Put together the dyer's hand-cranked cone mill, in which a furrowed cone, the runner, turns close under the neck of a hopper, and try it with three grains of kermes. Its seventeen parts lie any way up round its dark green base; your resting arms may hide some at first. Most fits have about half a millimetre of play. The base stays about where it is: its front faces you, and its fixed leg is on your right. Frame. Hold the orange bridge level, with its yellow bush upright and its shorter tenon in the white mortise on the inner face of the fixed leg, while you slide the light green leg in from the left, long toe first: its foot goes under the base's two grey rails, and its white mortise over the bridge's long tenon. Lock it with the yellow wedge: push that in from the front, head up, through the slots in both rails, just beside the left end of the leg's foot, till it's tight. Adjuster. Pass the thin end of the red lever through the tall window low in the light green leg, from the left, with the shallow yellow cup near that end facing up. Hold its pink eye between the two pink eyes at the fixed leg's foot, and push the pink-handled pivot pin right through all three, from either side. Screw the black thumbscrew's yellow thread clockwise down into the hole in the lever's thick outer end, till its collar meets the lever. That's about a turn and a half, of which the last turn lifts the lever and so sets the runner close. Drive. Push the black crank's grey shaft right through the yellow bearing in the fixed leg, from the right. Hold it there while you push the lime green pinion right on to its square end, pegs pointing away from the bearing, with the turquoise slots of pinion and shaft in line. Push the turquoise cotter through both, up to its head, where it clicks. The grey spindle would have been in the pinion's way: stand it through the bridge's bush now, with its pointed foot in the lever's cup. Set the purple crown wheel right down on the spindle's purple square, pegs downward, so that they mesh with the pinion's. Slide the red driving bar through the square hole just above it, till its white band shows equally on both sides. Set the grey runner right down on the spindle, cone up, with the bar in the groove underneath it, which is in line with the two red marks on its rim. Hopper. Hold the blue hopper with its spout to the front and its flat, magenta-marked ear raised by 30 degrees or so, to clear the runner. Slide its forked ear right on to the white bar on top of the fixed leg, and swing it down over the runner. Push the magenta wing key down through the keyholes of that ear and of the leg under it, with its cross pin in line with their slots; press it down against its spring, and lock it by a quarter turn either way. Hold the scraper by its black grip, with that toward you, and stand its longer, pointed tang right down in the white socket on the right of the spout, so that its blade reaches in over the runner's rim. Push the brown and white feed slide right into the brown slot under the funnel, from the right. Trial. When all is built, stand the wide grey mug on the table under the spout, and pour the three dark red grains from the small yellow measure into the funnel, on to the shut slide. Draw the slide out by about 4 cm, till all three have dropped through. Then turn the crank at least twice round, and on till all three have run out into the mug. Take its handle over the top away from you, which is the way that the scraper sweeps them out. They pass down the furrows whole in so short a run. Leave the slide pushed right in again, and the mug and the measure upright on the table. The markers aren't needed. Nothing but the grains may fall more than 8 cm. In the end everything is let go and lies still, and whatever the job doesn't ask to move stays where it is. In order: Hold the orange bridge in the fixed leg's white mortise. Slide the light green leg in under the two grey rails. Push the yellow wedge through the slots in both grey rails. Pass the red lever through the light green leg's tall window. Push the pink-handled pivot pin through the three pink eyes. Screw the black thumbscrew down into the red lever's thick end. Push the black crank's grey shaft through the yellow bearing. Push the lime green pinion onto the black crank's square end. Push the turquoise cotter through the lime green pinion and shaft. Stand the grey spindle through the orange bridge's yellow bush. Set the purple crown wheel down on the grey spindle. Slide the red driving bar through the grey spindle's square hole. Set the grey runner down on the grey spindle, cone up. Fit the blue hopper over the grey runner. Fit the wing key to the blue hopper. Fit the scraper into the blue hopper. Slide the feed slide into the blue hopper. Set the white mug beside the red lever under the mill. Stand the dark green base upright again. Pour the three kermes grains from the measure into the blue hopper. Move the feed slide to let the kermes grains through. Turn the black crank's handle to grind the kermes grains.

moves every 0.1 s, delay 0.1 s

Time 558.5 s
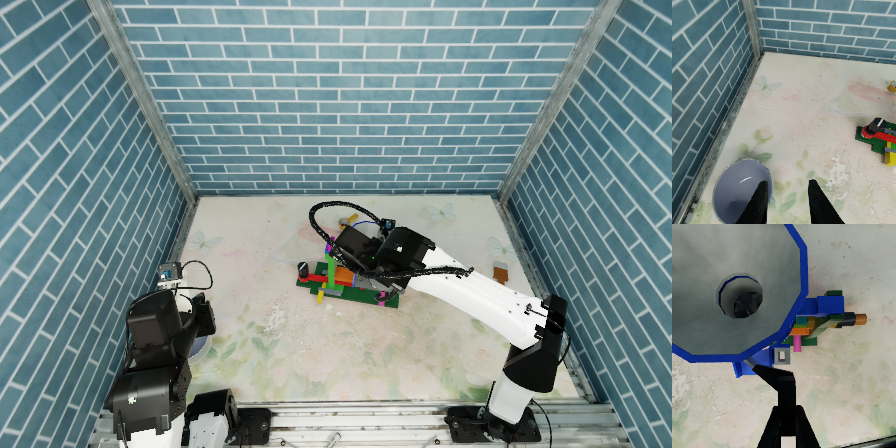C550 R526665349511586550598497482010 L428655330485554583598499519029

L501496501
L500496500
L500496500
L500496500
L501498501
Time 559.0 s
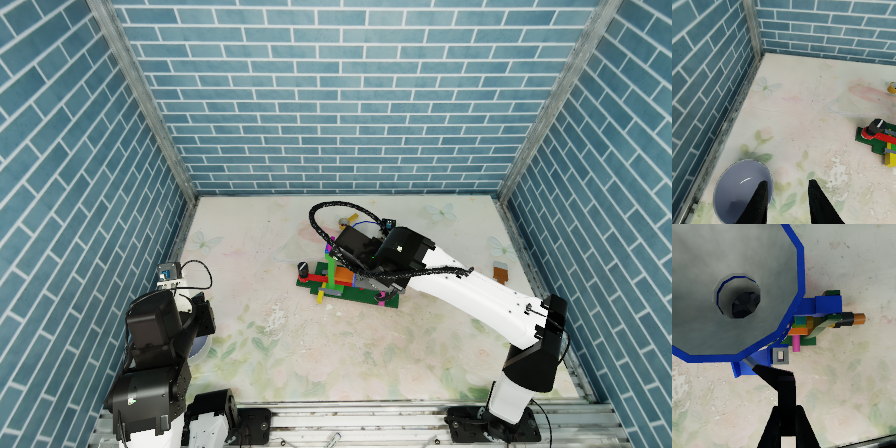C550 R526665349512586550598497482010 L428654330484554583598499519029

hold
hold
hold
R499502502
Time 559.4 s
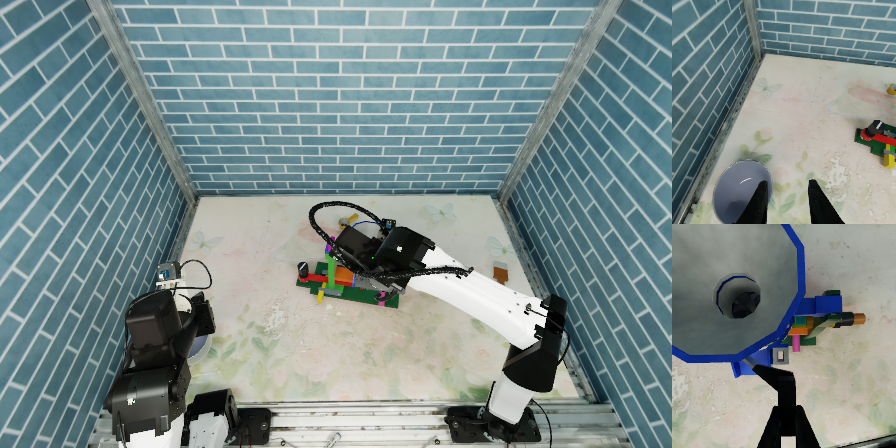C550 R526665349512586550598497482010 L428654330484553583598498520029

R499503504
R498506506
R498508509
R499510510
R500509507
R500511505
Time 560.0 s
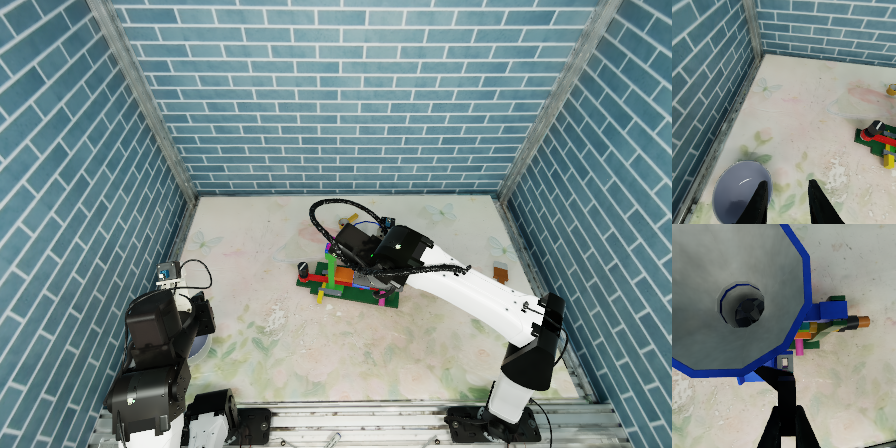C550 R525665351511586550598498481010 L428654330484553583598498520029

R500513505499499499490
R501512504
R501511503
R501511502
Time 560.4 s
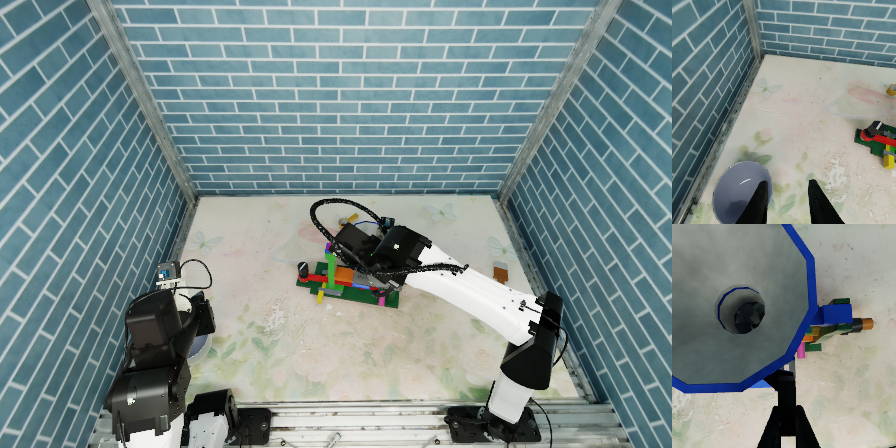C550 R525667352511585551598499480010 L428654330484553583598498520029

R501510501
R501508501
R501506501
R502506501
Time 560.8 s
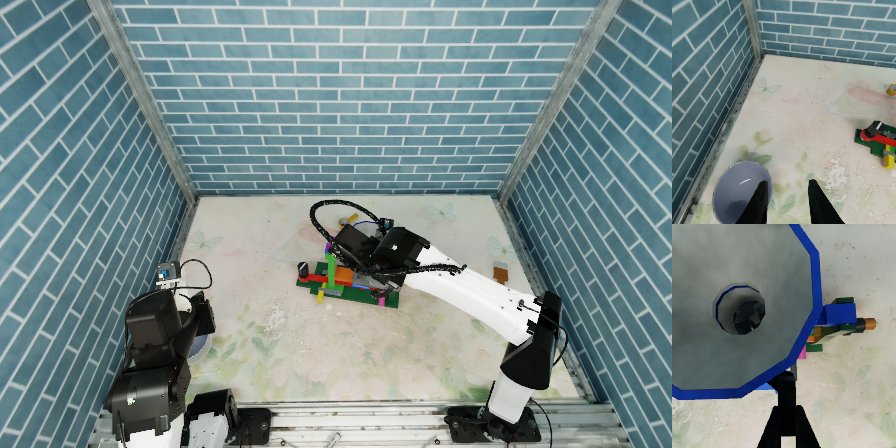C550 R525668353511585551598499480010 L428654330484553583598498520029

R502506500
R502506500
R501505500
R501502500
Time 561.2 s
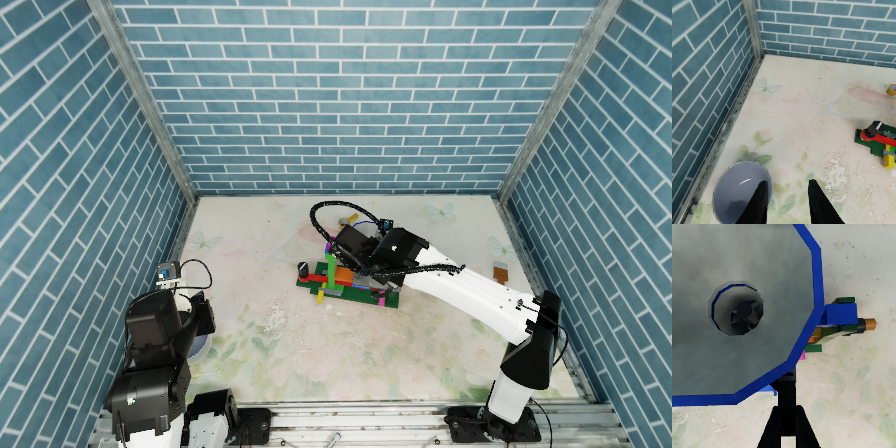C550 R525669353512586550598498481010 L428654330484553583598498520029

hold
hold
hold
hold
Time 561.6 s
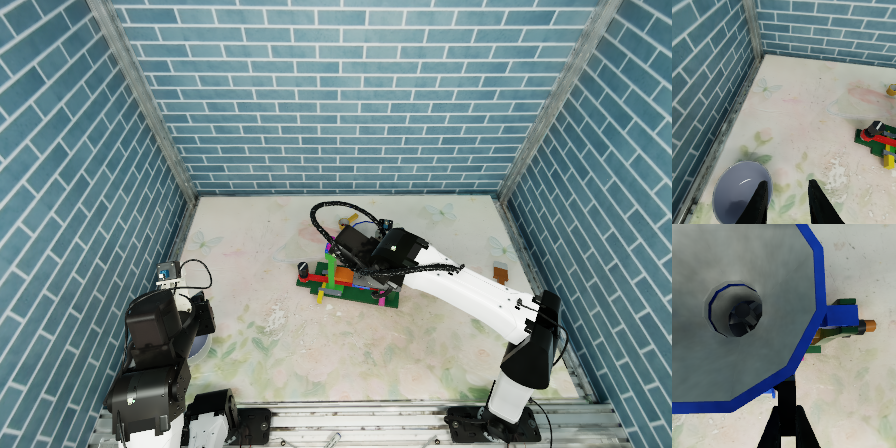C550 R525670353512586550598497481010 L428654330484553583598498520029

hold
hold
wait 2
R499501498
R498502497
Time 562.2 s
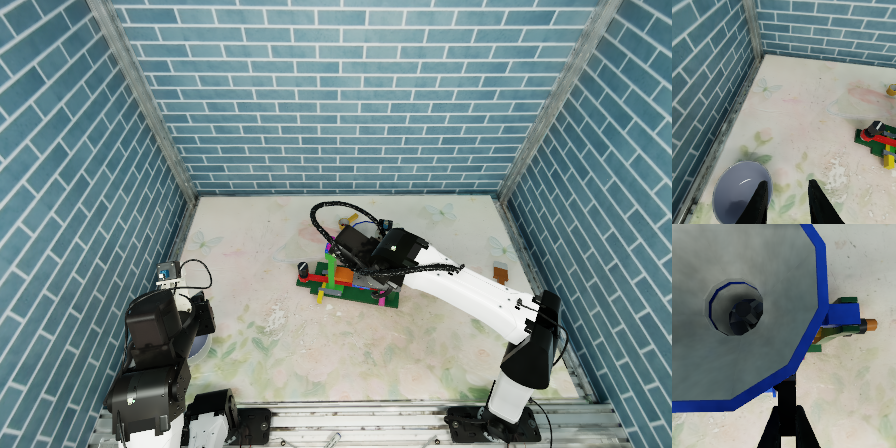C550 R525670353512586550598497482010 L428654330484553583598498520029

R498505497
R498506497
R499505498
R500504498
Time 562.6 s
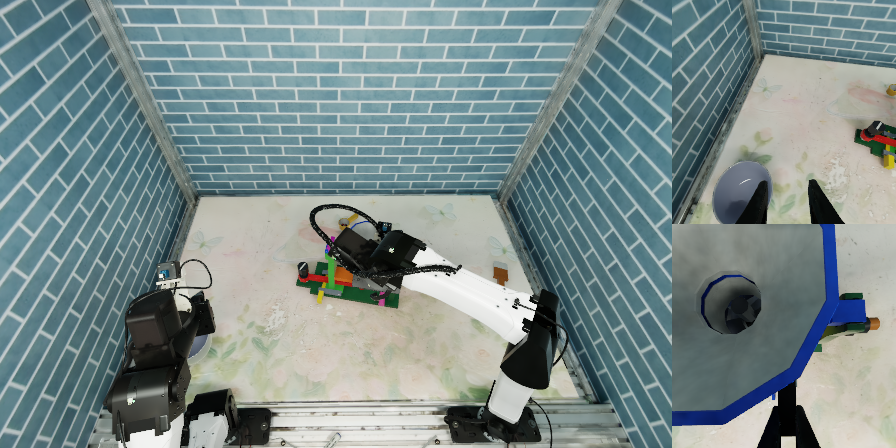C550 R525672353512586549598497482010 L428654330484553583598498520029

R500503498
R499503498
R499502498
R500501498
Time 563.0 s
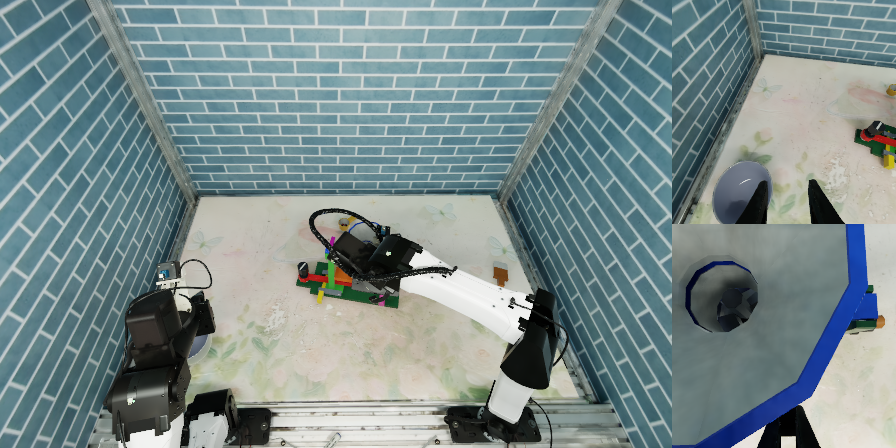C550 R525675353513586549598496482010 L428654330484553583598498520029

R500504498
R500506498
R500506498
R499505498
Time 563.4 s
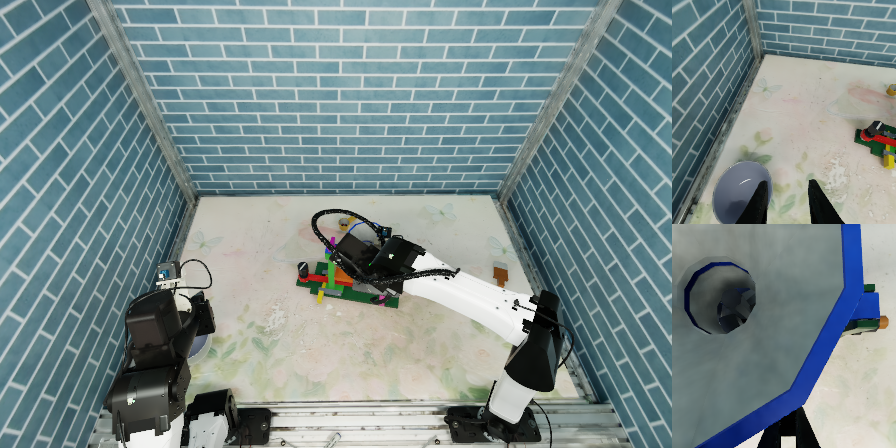C550 R525676353511586550598498482010 L428654330484553583598498520029

R499505497
R500500500500500500490
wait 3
R499500499500500500527
R499500499500500500527
